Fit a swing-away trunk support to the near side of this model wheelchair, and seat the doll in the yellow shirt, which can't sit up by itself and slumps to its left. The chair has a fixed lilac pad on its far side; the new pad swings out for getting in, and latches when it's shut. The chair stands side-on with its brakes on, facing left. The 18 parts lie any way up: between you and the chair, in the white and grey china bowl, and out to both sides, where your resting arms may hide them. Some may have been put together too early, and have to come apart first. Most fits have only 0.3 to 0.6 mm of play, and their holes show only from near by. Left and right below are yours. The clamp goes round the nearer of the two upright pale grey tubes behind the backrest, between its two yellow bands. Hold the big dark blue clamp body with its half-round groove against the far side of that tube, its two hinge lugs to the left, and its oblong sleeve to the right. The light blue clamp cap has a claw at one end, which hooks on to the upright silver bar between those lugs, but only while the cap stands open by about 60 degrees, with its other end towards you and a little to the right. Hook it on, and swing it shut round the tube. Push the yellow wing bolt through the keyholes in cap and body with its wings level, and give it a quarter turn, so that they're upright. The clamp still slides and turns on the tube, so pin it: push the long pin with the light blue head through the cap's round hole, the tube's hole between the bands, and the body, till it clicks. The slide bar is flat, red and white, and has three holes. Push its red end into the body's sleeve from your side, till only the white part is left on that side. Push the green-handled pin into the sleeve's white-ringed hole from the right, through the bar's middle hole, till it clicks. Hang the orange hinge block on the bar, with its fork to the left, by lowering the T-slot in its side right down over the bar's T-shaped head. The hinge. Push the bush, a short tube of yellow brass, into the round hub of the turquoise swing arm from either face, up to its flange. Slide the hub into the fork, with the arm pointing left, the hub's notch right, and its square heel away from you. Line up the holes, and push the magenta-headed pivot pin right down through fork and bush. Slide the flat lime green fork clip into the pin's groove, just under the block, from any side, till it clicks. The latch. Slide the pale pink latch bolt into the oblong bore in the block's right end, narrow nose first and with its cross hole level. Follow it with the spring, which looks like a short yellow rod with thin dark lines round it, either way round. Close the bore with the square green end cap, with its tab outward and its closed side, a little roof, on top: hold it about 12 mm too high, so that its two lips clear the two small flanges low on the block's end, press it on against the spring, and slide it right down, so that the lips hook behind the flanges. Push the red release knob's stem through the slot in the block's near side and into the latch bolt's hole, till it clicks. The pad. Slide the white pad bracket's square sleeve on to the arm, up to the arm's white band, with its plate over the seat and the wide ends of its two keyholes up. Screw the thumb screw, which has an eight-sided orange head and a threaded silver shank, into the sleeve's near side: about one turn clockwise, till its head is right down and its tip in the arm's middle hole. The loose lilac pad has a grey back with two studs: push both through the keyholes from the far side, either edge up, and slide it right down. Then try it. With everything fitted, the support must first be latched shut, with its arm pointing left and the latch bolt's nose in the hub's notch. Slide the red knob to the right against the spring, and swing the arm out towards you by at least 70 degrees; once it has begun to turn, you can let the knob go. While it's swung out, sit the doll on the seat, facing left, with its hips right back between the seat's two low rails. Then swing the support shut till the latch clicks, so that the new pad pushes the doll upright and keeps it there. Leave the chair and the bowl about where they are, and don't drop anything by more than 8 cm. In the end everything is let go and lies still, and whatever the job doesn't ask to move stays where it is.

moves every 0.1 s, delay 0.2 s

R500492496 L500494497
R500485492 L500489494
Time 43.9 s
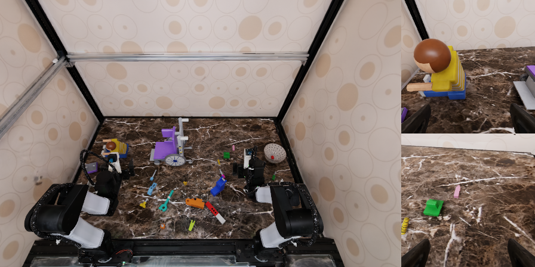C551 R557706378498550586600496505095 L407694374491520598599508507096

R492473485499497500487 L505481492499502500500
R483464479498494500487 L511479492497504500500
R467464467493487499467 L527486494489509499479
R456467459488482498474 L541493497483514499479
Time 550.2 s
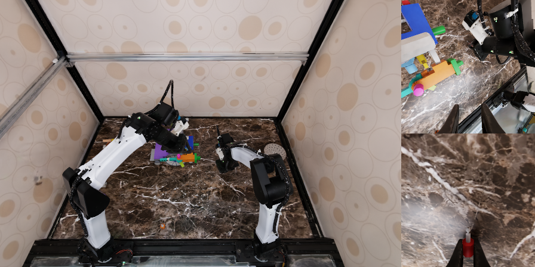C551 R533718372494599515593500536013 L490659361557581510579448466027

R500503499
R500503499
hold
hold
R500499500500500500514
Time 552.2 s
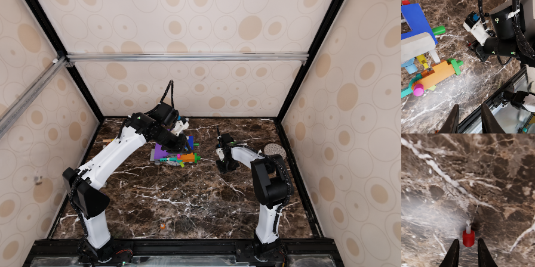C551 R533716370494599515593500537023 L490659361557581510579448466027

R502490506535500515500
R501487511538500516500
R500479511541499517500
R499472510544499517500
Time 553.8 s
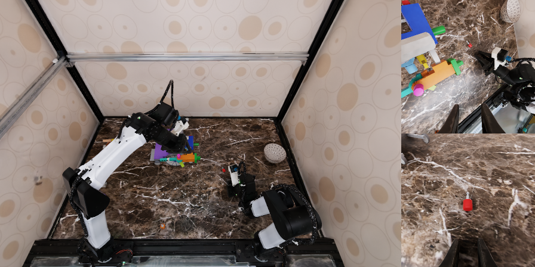C551 R538717360470557576593501536023 L490659361557581510579448466027

R497484511508499502500
R497485510507499501500
R498487508506499501500
R498490506505499501500
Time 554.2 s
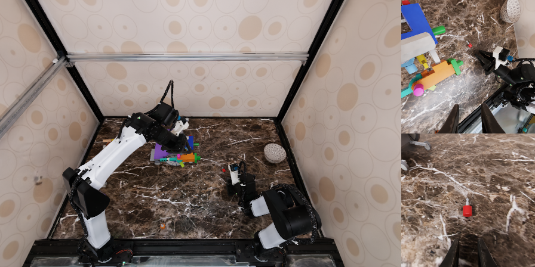C551 R537715362469554579593501536023 L490659361557581510579448466027

R499493504503500501500
R499497502
hold
hold
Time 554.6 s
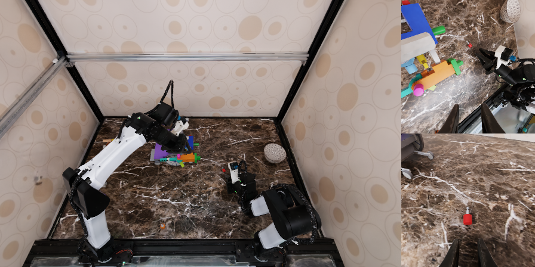C551 R537713363468550580593500537023 L490659361557581510579448466027

hold
hold
R497505507501500500500
R495508514502499500500
R494507514
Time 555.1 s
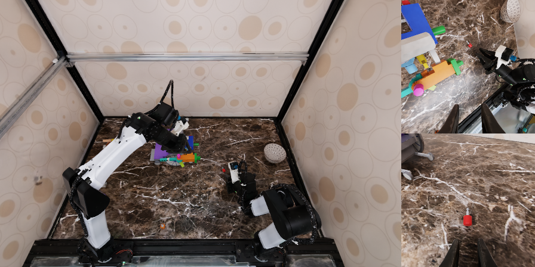C551 R536712364468550581593500537023 L490659361557581510579448466027

R494503513503499501500
R493499513505499501500
R493502512504499501500
R493504509503499501500
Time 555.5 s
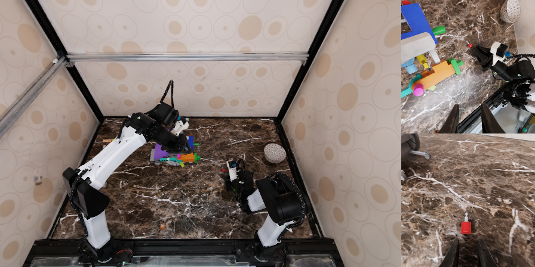C551 R535715369468549581593500537023 L490659361557581510579448466027

R494501506503499501500
R495502505
R496504504
R495507504
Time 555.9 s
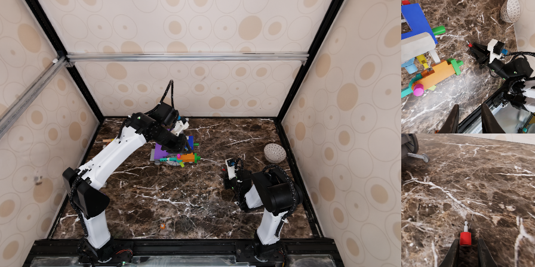C551 R534717371467547582593500537023 L490659361557581510579448466027

R496506502
R496504501
R498502499
R498502498
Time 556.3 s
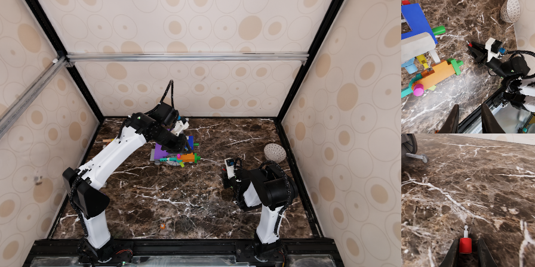C551 R533718373467546582593500537023 L490659361557581510579448466027

R498503498
R498504497
R499504497
R500503498
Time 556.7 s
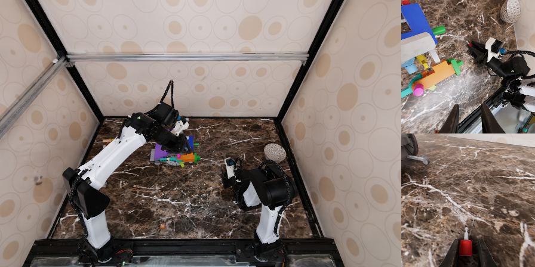C551 R533718373467545583593500538023 L490659361557581510579448466027

R501501499
hold
R501501499
R500501499
R500501499
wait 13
R501501499500499500495
R501501499500499500495
R501500499500500500490
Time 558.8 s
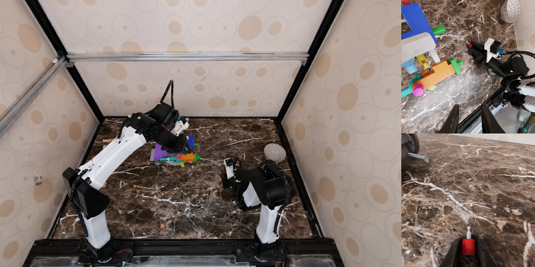C551 R532718373466546582592500538022 L490659361557581510579448466027

R501500500501500500491
R501499501501500500492
R501499501501500500494
R500499501501500500495
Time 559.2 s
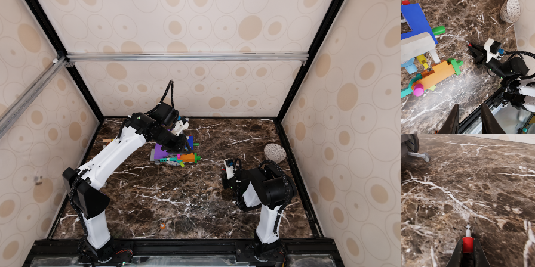C551 R533719372466546582592500538013 L490659361557581510579448466027

R500499501501499500495
R500499501501499500505
hold
hold
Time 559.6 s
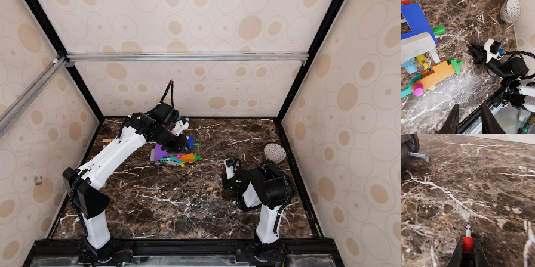C551 R532719372466546582592500538013 L490659361557581510579448466027

hold
hold
hold
hold
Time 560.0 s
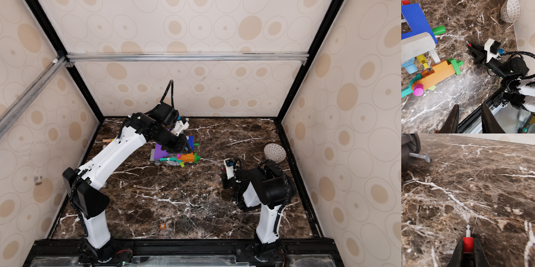C551 R532718372465546582592500539013 L490659361557581510579448466027

R500492500 L495500502503502497500
R500484500 L489500504506504495500
R486474501497503503500 L482502504511507491500
R473467501494506505500 L477498507517509488500
R452470496489511509500 L475502505522511485500
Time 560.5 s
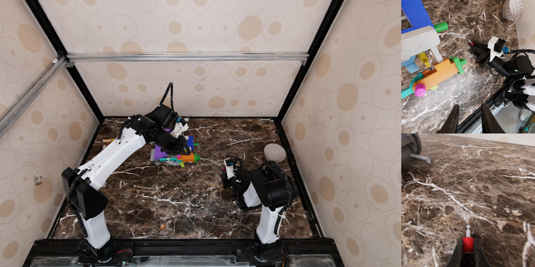C551 R532715372465545582592500539013 L486663361558581509578448465027

R442476490485517512500 L478506505525512485500
R442481478484522513500 L481515502526513486500
R448481471485526512500 L485518501526512486500
R460474466490527512500 L488518498525511488500
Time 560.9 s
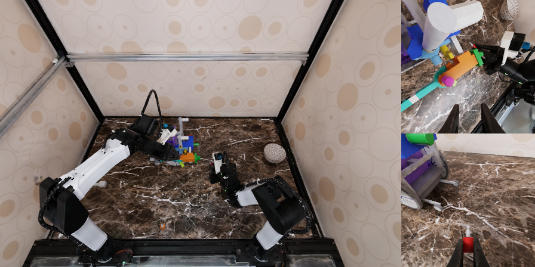C551 R509703370461546580592513537013 L475671360566573516571446454027

R467466466495527512500 L490515497524510489500
R479463468499526512500 L493508497523509490500
R485461471501524512500 L494505497521508491500
R494464485502520510500 L496501498518507493500
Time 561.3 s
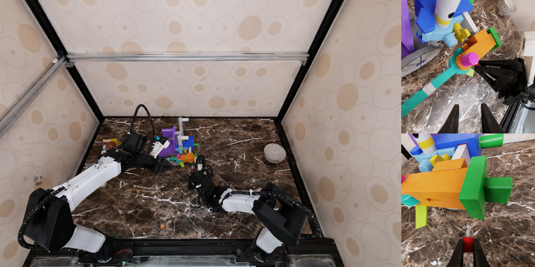C551 R489695357467548581594527522013 L469682355573565521563449442027

R499466498503517509500 L497499499516506494500
R505474511503513506500 L500494502513505495500
R507481517503510503500 L501491502510504496500
R507487514502507501500 L502489503507503496500
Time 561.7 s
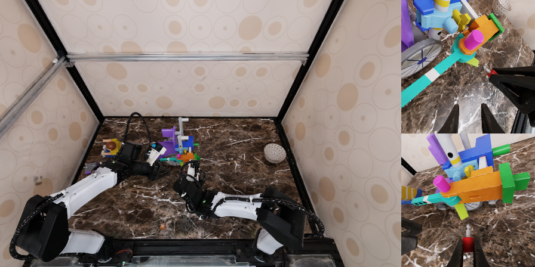C551 R484687353473544586593536511013 L467686353576560525559453434027

R506491509501506500500 L501490502506503497500
R503493504501504500500 L501492501505502497500
R503493502501504500500 L501493501504502498500
R503493502501503499500 L501494500503502498500
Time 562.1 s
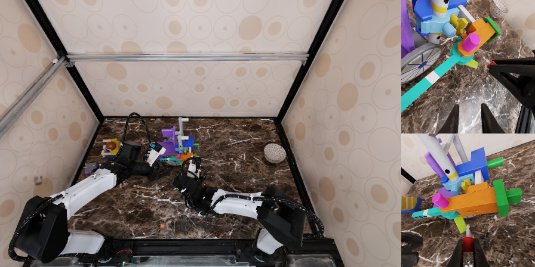C551 R485686356475543587593537508013 L467685354577558526558455432027

R503493502501503500500 L500497500
R503494502501503500500
R502496501
R502497501
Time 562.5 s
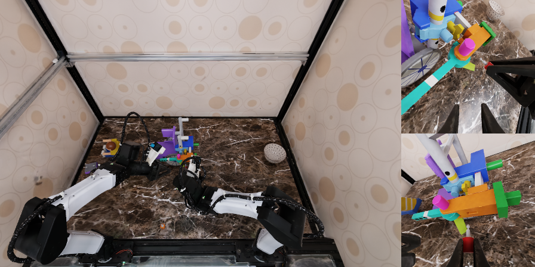C551 R486685357477543587593537507013 L467684354578556527556456430027

R501498500
hold
hold
hold
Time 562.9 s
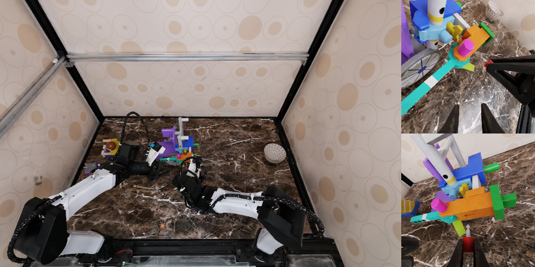C551 R486684357479543588593536505013 L467684354579556527555456430027

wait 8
R498499501503501500500
R497499501505502500500
R498499504505502500500
R499502506503501499500
R499505506
R499507506
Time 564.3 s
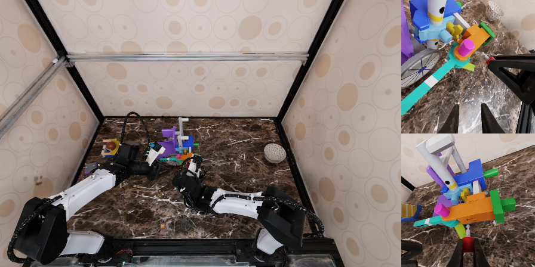C551 R486682358479539590592538505013 L467684354579556527555456430027

R499507507
R499506508
R498505506
R497505503
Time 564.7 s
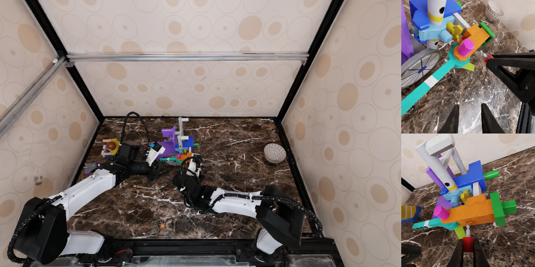C551 R486683359480539590593537504013 L467684354579556527555456430027

R496506502
R496507501
R496507501
R497506501
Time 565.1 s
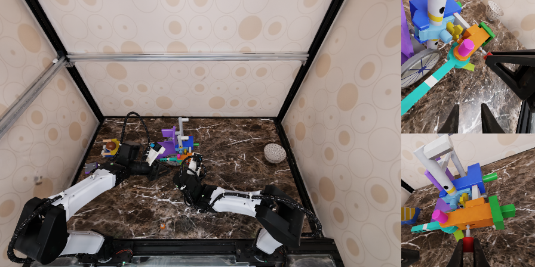C551 R487682360481539590593537504013 L467684354579556527555456430027

R498503501
hold
hold
hold
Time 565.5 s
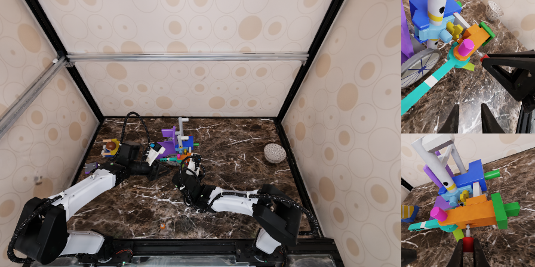C551 R486684360480539590593536505013 L467684354579556527555456430027

hold
R500501499501500500500
R499502499502501500500
R499502499
R501501499
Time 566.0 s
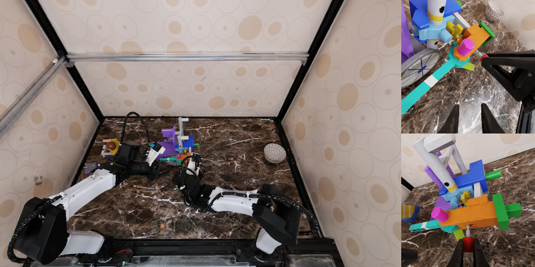C551 R486684360480539590593536506013 L467684354579556526555456430027

hold
hold
hold
hold
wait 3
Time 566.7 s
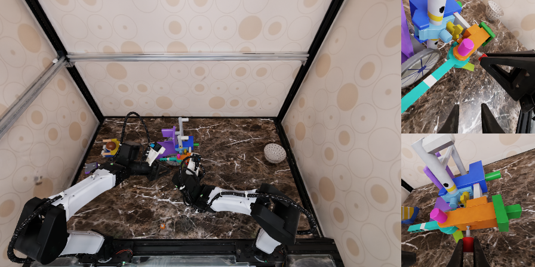C551 R486684360481538591593536505013 L467684354579556526555456430027

hold
hold
hold
hold
